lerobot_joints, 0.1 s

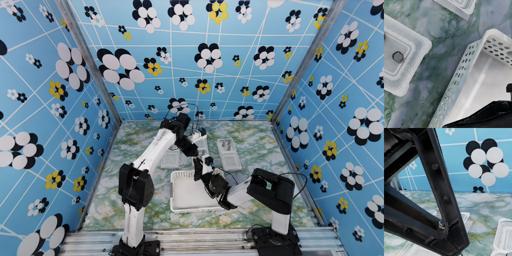R joints 55 111 37 76 33 11, 335 14 160, 93 38 2, 37 -91 -20, 15. L joints -29 118 115 -72 27 27, 354 19 192, -3 -50 -86, -86 -42 28, 15. Camera -74 84 878, 66 -7 -75, -10 -99 1
{"right_j1.pos": 55.3, "right_j2.pos": 111.2, "right_j3.pos": 36.6, "right_j4.pos": 75.9, "right_j5.pos": 32.9, "right_j6.pos": 10.7, "right_grip.pos": 16, "left_j1.pos": -29.5, "left_j2.pos": 117.9, "left_j3.pos": 115.4, "left_j4.pos": -72.2, "left_j5.pos": 27.2, "left_j6.pos": 27.2, "left_grip.pos": 16}

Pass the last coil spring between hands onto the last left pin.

{"right_j1.pos": 55.3, "right_j2.pos": 110.9, "right_j3.pos": 36.6, "right_j4.pos": 75.2, "right_j5.pos": 32.9, "right_j6.pos": 10.6, "right_grip.pos": 31, "left_j1.pos": -29.3, "left_j2.pos": 117.9, "left_j3.pos": 115.5, "left_j4.pos": -72.2, "left_j5.pos": 27.3, "left_j6.pos": 27.4, "left_grip.pos": 0}
